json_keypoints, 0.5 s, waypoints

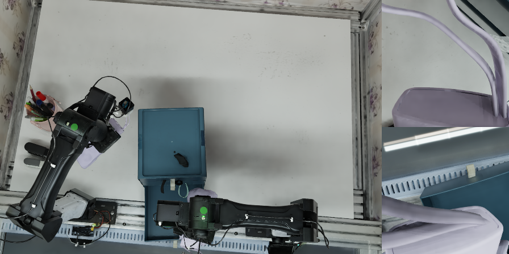R -40 -42 218, -18 5 -98, 19 98 2, 47. L 204 218 239, 19 -9 -98, -69 -72 -6, 48. Camera -83 -37 1455, 26 2 -97, 8 -100 0
{"right": {"points": [-19.0, -48.5, 336.3, -46.8, -75.1, 217.8, -33.7, -9.1, 219.0]}, "left": {"points": [181.8, 229.0, 356.6, 180.8, 193.9, 236.9, 227.3, 243.0, 241.3]}}

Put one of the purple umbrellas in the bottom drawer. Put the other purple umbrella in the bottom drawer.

{"right": {"points": [10.5, -17.5, 199.3, -18.2, -32.8, 83.2, -20.9, -10.1, 83.2]}, "left": {"points": [181.8, 229.0, 356.6, 196.2, 210.2, 238.4, 211.8, 226.7, 239.9]}}
